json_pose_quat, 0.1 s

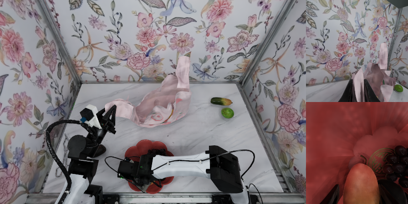R 97 92 45, 20 3 -98, 80 -58 15, 60. L 275 219 335, 87 -41 29, -46 -87 16, 17. Camera -135 59 868, 64 0 -77, 0 -100 0
{"right": {"position": [0.097, 0.092, 0.045], "rotation": [0.032, 0.883, 0.458, 0.098], "gripper": 0.060}, "left": {"position": [0.275, 0.219, 0.335], "rotation": [0.241, 0.589, -0.080, 0.767], "gripper": 0.017}}

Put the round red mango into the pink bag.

{"right": {"position": [0.101, 0.094, 0.041], "rotation": [0.025, 0.881, 0.459, 0.113]}, "left": {"position": [0.274, 0.213, 0.335], "rotation": [0.213, 0.606, -0.113, 0.758], "gripper": 0.000}}
